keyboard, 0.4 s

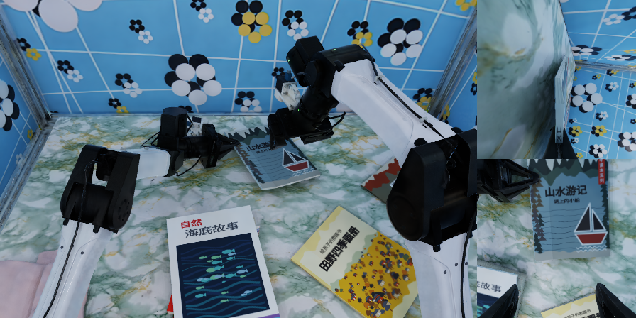R 113 552 566, -22 94 25, 93 12 35, 77. L -9 686 698, 87 28 40, 23 -96 16, 4. Camera 716, 0 73 68, 100 0 0

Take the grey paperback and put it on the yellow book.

L> f1 x4
